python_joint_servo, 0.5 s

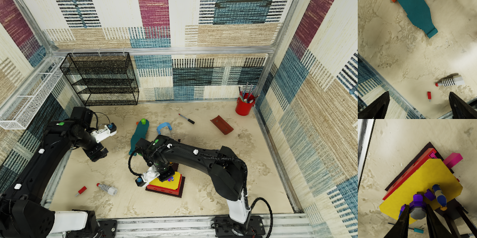R joints 59 109 90 -70 0 -63, 188 6 109, -1 1 -100, 85 53 0, 26. L joints -5 77 76 -71 -2 46, 282 283 208, 29 0 -96, -74 -63 -23, 88. Camera -122 -65 881, 63 0 -77, -3 -100 -2
right.servo_j([1.038, 1.904, 1.575, -1.222, 0.002, -1.099])
right.gripper.move(0.026)
left.servo_j([-0.092, 1.347, 1.326, -1.242, -0.031, 0.805])
left.gripper.move(0.088)

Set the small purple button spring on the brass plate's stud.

right.servo_j([1.039, 1.899, 1.588, -1.238, -0.005, -1.111])
right.gripper.move(0.000)
left.gripper.move(0.087)
